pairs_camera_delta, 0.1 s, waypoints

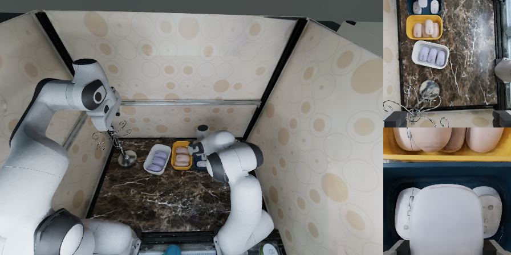R 92 188 1194, 7 66 75, -1 -75 66, 55. L -362 -33 720, -3 66 75, -2 75 -66, 78. Camera 1128, 3 -66 -75

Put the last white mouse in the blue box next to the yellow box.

R: rotation rx=+0.0 ry=+0.5 rz=+0.4 grip=-40 | L: position x=+2 y=+0 z=+0 rotation rx=-0.2 ry=+0.7 rz=+0.3 grip=-1
